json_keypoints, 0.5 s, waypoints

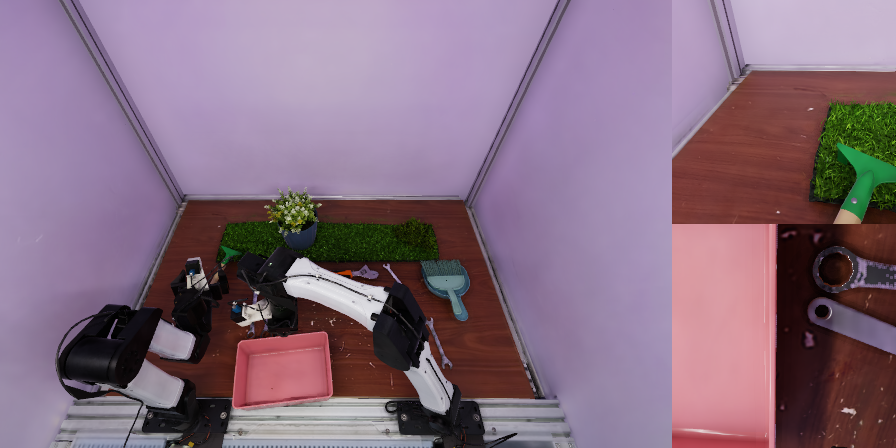R 176 74 137, -8 9 -99, 99 13 -6, 36. L 344 335 115, 95 28 -14, 27 -96 -12, 93. Camera -132 -65 886, 65 1 -76, 1 -100 -1
{"right": {"points": [185.4, 63.4, 256.5, 148.5, 70.5, 139.1, 204.4, 77.9, 135.6]}, "left": {"points": [230.3, 301.0, 131.0, 359.3, 281.2, 107.8, 329.0, 389.0, 121.5]}}

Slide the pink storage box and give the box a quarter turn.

{"right": {"points": [186.1, 71.1, 244.9, 146.1, 76.6, 128.5, 201.9, 83.7, 123.3]}, "left": {"points": [230.2, 301.0, 130.8, 359.3, 281.2, 107.8, 329.0, 389.0, 121.4]}}
